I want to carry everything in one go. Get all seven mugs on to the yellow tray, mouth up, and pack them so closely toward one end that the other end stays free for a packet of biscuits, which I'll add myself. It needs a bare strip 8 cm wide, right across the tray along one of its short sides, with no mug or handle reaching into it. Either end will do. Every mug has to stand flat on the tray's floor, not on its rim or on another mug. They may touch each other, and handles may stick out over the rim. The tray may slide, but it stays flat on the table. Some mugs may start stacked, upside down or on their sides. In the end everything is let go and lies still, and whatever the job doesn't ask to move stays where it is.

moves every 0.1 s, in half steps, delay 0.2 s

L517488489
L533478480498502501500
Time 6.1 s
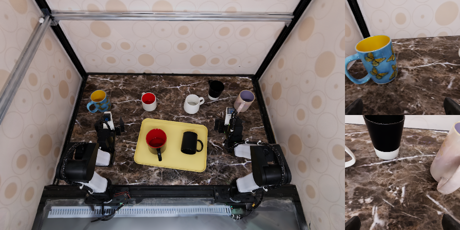C561 R582729374506547588600491498093 L427722369484522596598511513094

L553462467498504504500
L555456460
L551470458494498505500
L548488454486494505460
L546496452483494508460
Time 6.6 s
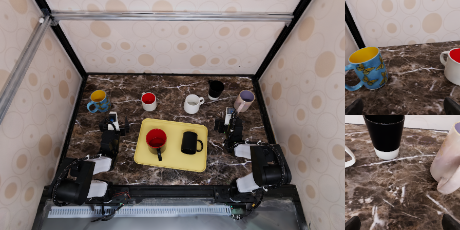C561 R582729374506547588600491498093 L437713365490518598599512508094

L549488452484494509460
L524488469489490506471
L525484473490488507481
L534484469492490506495
L552474460493494508500
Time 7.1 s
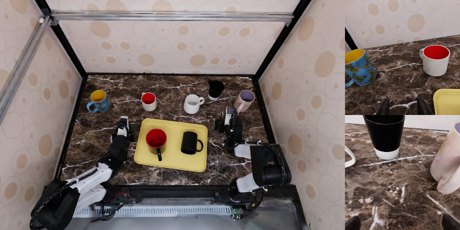C561 R582729374506547588600491498093 L450709357493522597599517503029

L533474470498492504500
L527478469498488504500
L533486465496490505500
L553480457495494506500
L534484472496492505500
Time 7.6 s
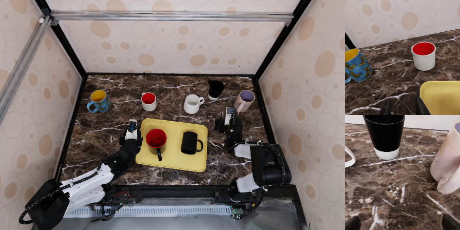C561 R582729374506547588600491498093 L461706350494525597598521500027

L528492471498488507500
L535500466496488508500
L553498457496492508500
L534492469499492506500
L526496468499490506500
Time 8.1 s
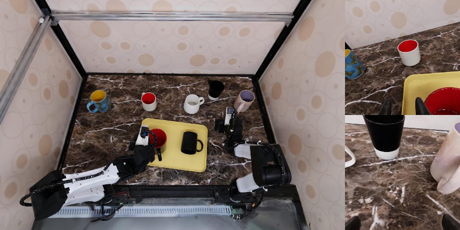C561 R582729374506547588600491498093 L474705342497528596597524496027

L531502464500490507500
L550504457500494510500
L531502469502494509500
L524502469502492509500
L529500465503492510500
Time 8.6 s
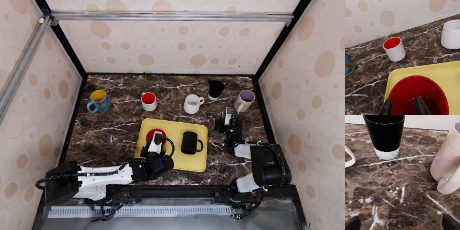C561 R582729374506547588600491498093 L488706335499531595596526492027

L548502458503494510500
L529500468503494510500
L520500470504494512500
L525498466505496514500
L544500456505498514500
